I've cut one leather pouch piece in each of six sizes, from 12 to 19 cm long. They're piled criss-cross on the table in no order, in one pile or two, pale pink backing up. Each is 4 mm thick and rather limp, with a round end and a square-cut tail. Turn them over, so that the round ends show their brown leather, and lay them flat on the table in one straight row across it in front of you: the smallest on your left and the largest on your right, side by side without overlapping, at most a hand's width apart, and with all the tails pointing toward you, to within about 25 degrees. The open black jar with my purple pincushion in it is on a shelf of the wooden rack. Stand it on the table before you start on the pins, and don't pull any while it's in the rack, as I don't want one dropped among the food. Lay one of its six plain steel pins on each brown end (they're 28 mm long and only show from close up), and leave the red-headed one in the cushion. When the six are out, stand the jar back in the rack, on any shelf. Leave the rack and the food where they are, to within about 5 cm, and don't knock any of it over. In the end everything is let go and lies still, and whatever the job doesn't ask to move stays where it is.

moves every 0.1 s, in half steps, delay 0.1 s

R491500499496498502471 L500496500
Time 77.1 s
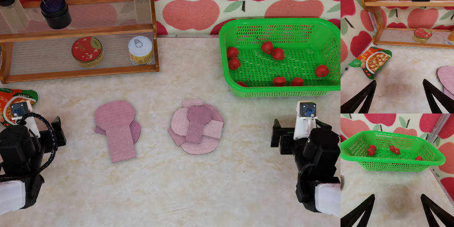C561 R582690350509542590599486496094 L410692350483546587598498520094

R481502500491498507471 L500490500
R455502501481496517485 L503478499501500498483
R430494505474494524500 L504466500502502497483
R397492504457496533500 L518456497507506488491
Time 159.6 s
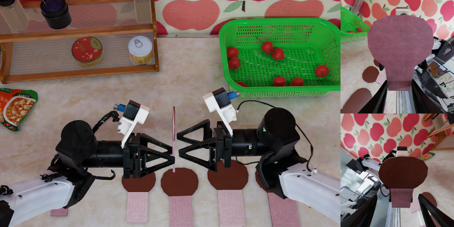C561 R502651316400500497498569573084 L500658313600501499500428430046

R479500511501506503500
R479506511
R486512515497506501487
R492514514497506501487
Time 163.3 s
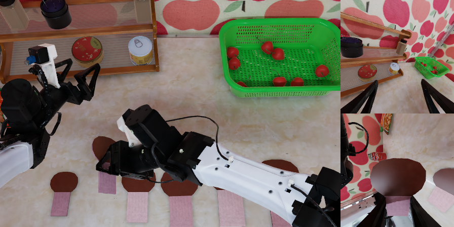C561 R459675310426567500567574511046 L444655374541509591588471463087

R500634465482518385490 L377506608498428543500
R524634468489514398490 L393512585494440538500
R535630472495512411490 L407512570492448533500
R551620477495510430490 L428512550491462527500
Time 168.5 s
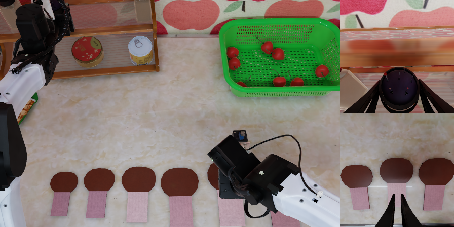C561 R538692308501595530600498502013 L417658423491520598600500509073

R496492507 L499450497509500501490
R497492505 L501452498510500499490
R498494503 L502452497510500499490
R497496501 L499452497510500499490
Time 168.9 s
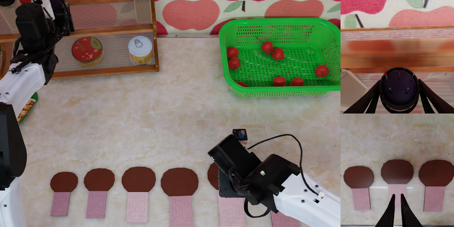C561 R538691309500595532600499502013 L417658423491521597600500509073

R500498500 L501452498510500499490
L501454498509500501490
L500458496509500501490
L500464496509500501490
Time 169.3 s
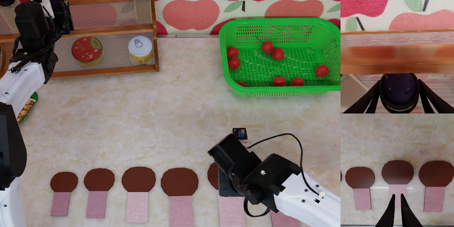C561 R537691310500595533600499502013 L417657423491520598600500509073

L500472496507500500490
L501486498
hold
L500506500
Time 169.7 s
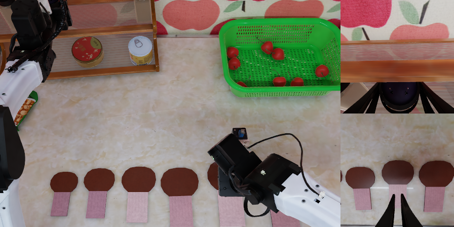C561 R537691310500595533600499502013 L417651422491516598600500509073

L500508500
L500508500
L500512500
L500512500
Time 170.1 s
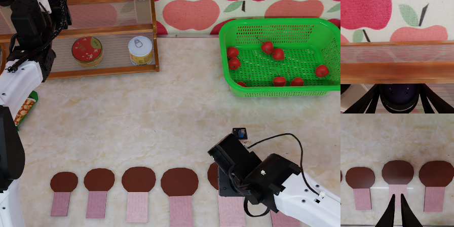C561 R537691310500595533600499502013 L417651422491515598600500509073

L500514500
L500514500
L500514500
L500510500
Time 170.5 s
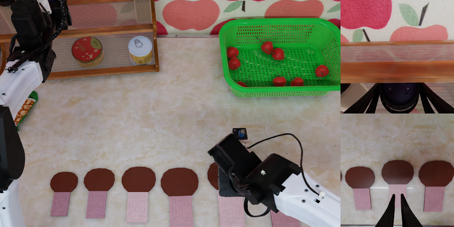C561 R537691310500595532600499502013 L417651422491515598600500509073

L500508500
L500506500
L500506500
L502504501
hold
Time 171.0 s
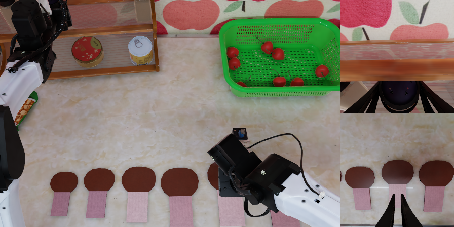C561 R538691310500595532600499502013 L417652422491516598600500509073

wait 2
L503502488
L504502474
L507500437
L511478404
L514456375507500500490
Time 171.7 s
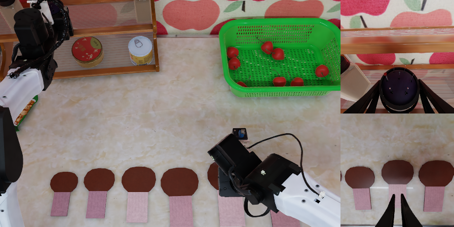C561 R538691310500595532600499502013 L417658416491520598600500509073

L515458365509500501490
L518460371511500502490
L522466378511500502490
L531472409511502502490
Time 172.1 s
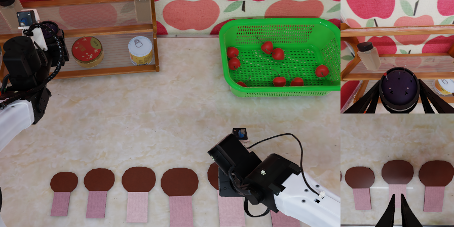C561 R538691310500595532600499502013 L418656396491521597600500509073

L535480433509504501490
L551496458509510501490
L562512470506514501490
L582526472504520500490
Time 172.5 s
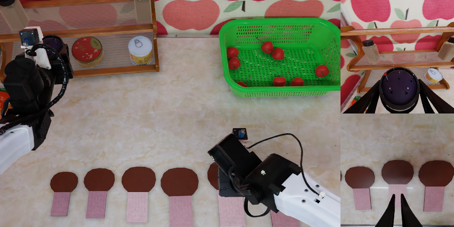C561 R538691310500595532600499502013 L425655382495518598600500505073

L599530471504526500490
L618536466507532500490
L630542461507534500490
L641550458505538499490
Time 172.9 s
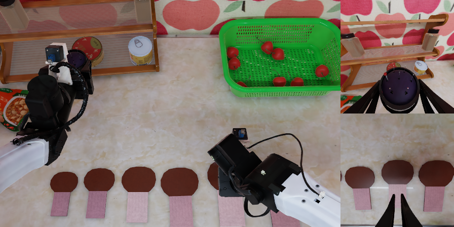C561 R538691310500595532600499502013 L440662377507518598600500493073

L646560459504540500490
L646570459502540501490
L644572458502540501490
L641568458504540500490
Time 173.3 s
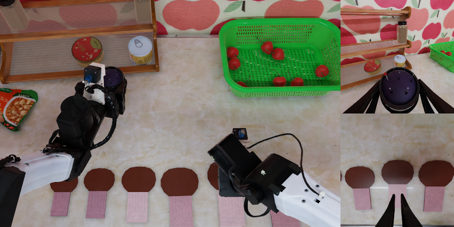C561 R538691310500595532600499502013 L463672369527518595596499473073

L639564457504538500490
L627558459504536500490
L616550462504532500490
L598536472507528500490
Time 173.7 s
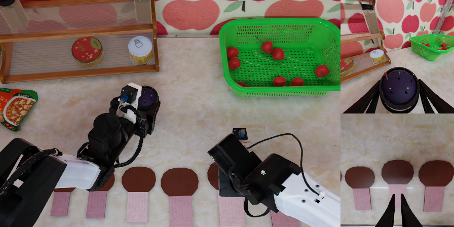C561 R538691310500595532600499502013 L482682363543519588590499457073

L586526481507524500490
L567516489507520500490
L555514491507516500490
L536524494504512500490
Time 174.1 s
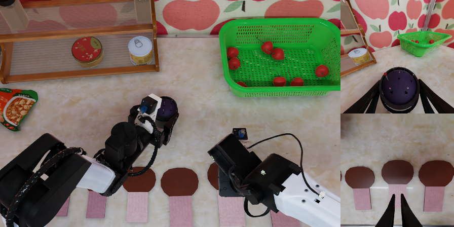C561 R538691310500595532600499502013 L496688358554518582584499445073

L525534496503508502490
L517546499503506502490
L514550499503504502490
L514540499504504500490
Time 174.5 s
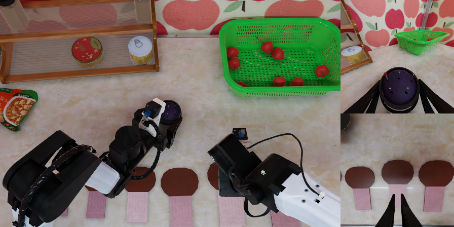C561 R538691310500595532600499502013 L498694358556518581583499444073

L514528499504504500490
L516510500504504500490
L515506502504504500490
L514506499503504502490
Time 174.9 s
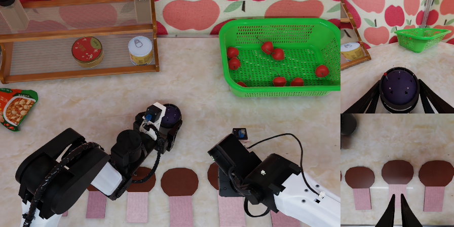C561 R538691310500595532600499502013 L498697358556517581583499444073

L513510498
L511512497
L511514497
L510512499
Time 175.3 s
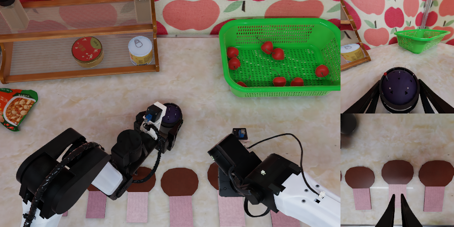C561 R538691310500595532600499502013 L498697358556516581582499443073

L508508498
L504504498
L501504498
hold
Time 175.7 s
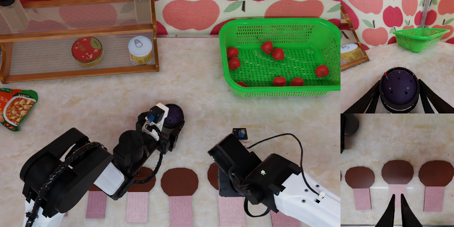C561 R538691310500595532600499502013 L499698358557516581582500443073

hold
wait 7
L500502500500500500517
L500502500500500500517
L500504500500500500514
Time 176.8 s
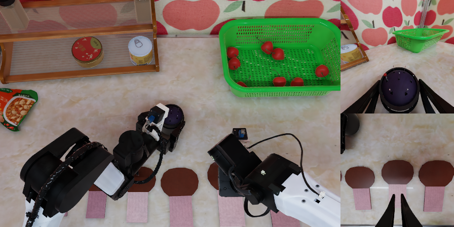C561 R538691310500595532600499502013 L500697358557515580581500442082

L497508501
L497510498
L497508498
L498506499
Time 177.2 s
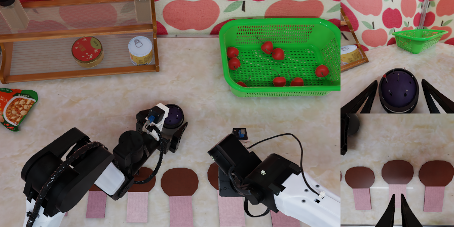C561 R538691310500595532600499502013 L500697358558515580581500442089

L496506500
L494494494
L490480489
L483452478496500502500
L476420470496500502500
L477406472491500507500
L479420473483500513500
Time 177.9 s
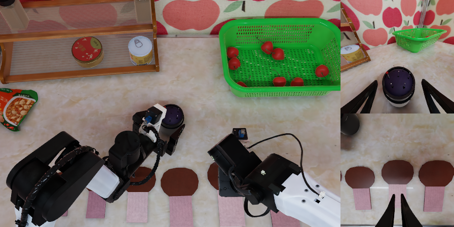C561 R538691310500595532600499502013 L498692355557517580581500442089

L477470477463500527500
L473516475447500538500
L470538475437500544460
L466538475435500547460
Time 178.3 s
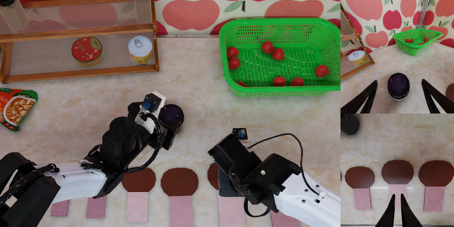C561 R538691310500595532600499502013 L496680353556527578581500441089

L463536473440500541460
L464532471448500537462
L467530469461500526471
L474520473475500518489
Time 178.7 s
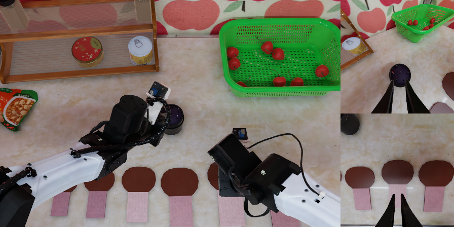C561 R538691310500595532600499502013 L494683352548557566581500441018

L479508481487500511500
L485492491494500506500
L490482497
L493476500
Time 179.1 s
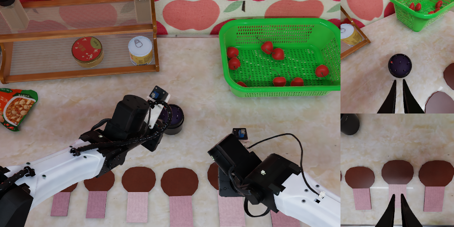C561 R538691310500595532600499502013 L492688349544567560581500441012

L495474504
L498478503
L501488503
hold
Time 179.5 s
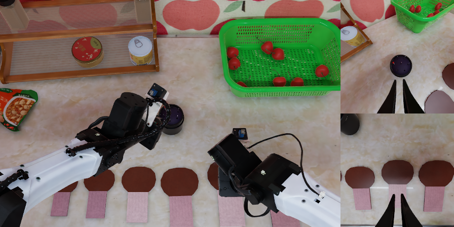C561 R538691310500595532600499502013 L491685349544566561581500441012

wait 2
L501506505
L501510510
L505520519
L510532527498498499500
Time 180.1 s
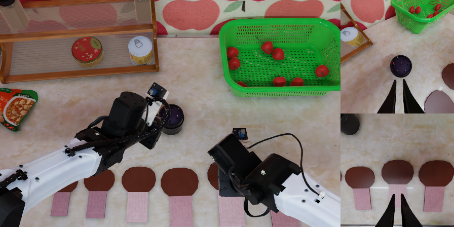C561 R538691310500595532600499502013 L491685349544566561581500441012

L516544533
L520550533
L518540529
L516528524
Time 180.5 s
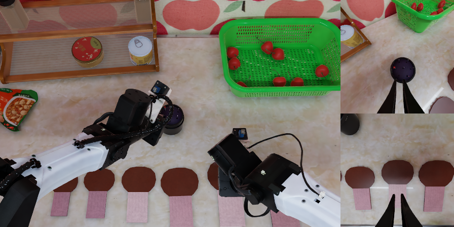C561 R538691310500595532600499502013 L493689353544567560581500441012

L510518518
L507514511
L505516508
L503518507
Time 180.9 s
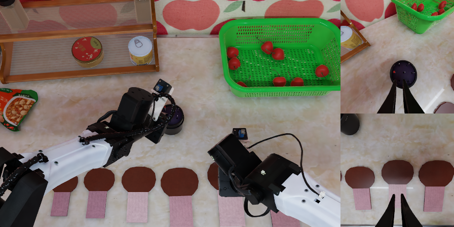C561 R538691310500595532600499502013 L494690355544566561581500441012

L503518507
L503518507
L502516504500498500488
L501508503500498500488
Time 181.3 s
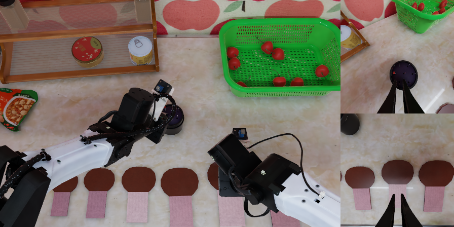C561 R538691310500595532600499502013 L494691355544566561581500441007

hold
hold
hold
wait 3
R490498508502496504500 L500492500
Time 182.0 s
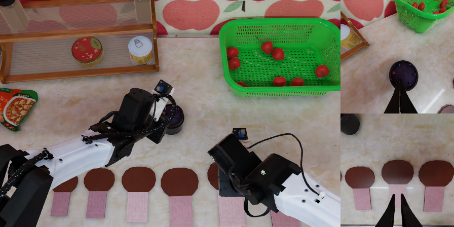C561 R538691310500595532600499502013 L494692355544566561581500442000

R483494518504490505500 L500480500
R457484544513478510500 L500458500
R432476567519466516500 L500434500
R404474594528452519500 L497428493495498497500
R385476611537442520500 L493426484491494495500
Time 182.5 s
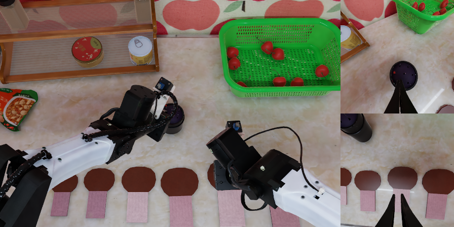C561 R532688316493592538599503510013 L495689356543567560581500442000

R373482623546436520500 L484446465474482489500
R365482629556432519500 L474474450457472486500
R373484623557436518500 L463500425434456482500
R380482615558442516500 L456514406418442477500
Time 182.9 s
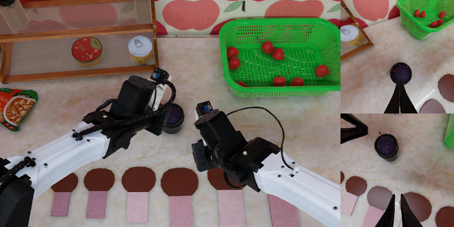C561 R517688332475583549593506537013 L493682354542570558586489451000

R404478592550454514500 L449522390405424476500
R423476571542464511500 L446524379397412478500
R448476544530476508500 L441532372394400486500
R466480529521484508500 L438542365393392492500
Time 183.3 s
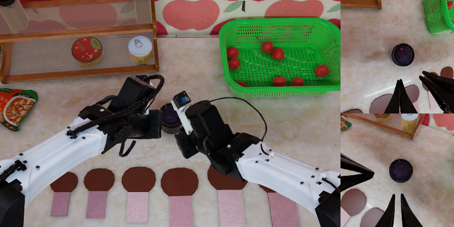C561 R505688343461572558583501555013 L488686343534586539594466493000

R477486519512490507500 L435552366397390501500
R481494512509492505500 L437558367402390509500
R485498510505492503500 L442556382415404514500
R486500508505494503500 L449550395426414519500
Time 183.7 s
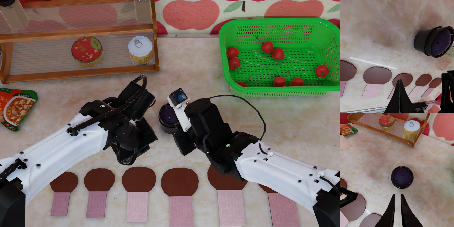C561 R503686345458568560581499558013 L482693329524596513581473552000

R489502507503494502500 L457536416443436517500
R492500505 L461526428455454517500
R496500502 L468516441467472513500
L471510450473484510500
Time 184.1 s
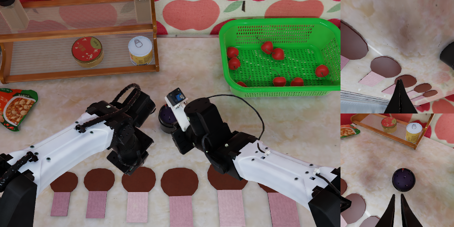C561 R502686346456567560580499560013 L479698322519598500561489578000

L473508456478490510500
L473508456479494508500
L474508457480498509500
L474508457480498509500
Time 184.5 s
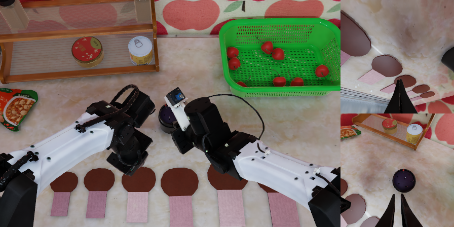C561 R501686346455566560580499561013 L479698321519598498557490581000

L474506461482500510500
L479504469486500508500
L486502477490500506500
L492502486493500503500
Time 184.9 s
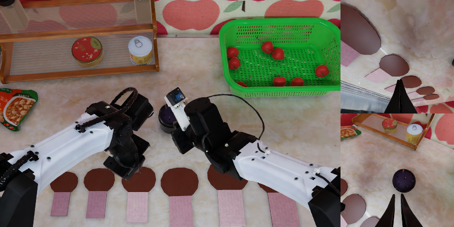C561 R501686346455566560580499561013 L477699318516598493557497582000

L497500493
hold
hold
L502500504
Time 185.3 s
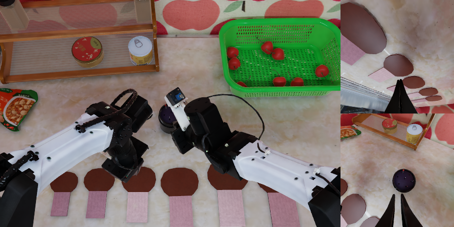C561 R501686346455566560580499561013 L475699316514598490557500582000

L502500504
L502500504
hold
L502500504
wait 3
R497502505 L501506503
R497502510 L500512504
R490510520 L500524504
R487516525500502500500 L498536503
R482522526 L499536502
R479524527 L501530503
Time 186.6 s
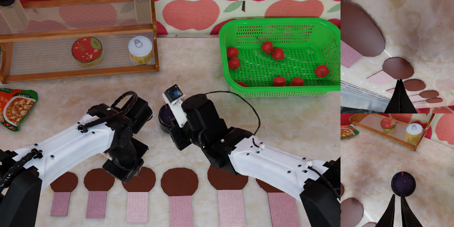C561 R500688349456567560580499560013 L475702316514598489557501582000

R481514524 L501516505
R483504520 L502508504
R489494514504500505500 L501506503503502499514
R491490511504500505500 L500506500503500499512
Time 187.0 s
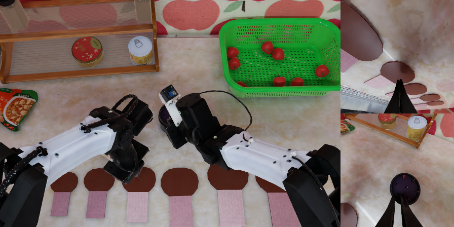C561 R498693352457568559580499560013 L476704316515598490557500582001

R493488508504500505500 L498506499500500500509
R494492506 L498504499
R495492504
R495494504
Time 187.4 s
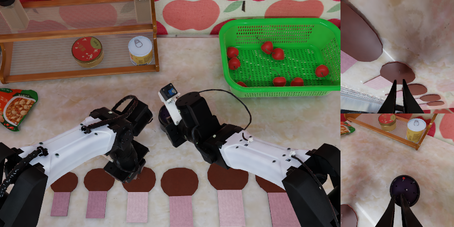C561 R498692353456568559580499560013 L475705316515598490557500582011

R498496503 L500498500
L500494500
L500474500
L500452500
